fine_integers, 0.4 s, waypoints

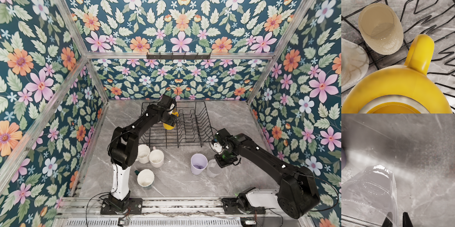R 186 -214 86, -1 4 -100, 36 -93 -5, 12. L 457 73 132, 45 -23 -86, -46 -89 0, 82. Camera -122 65 899, 63 -1 -77, 0 -100 0
18579,-21388,8629,-30438,-5661,101,1151,45710,7256,13150,28411,-6908,7684,8240

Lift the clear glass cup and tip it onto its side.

18316,-21628,8941,-30414,-5556,-226,0,46014,7267,10138,28667,-6870,7350,4141
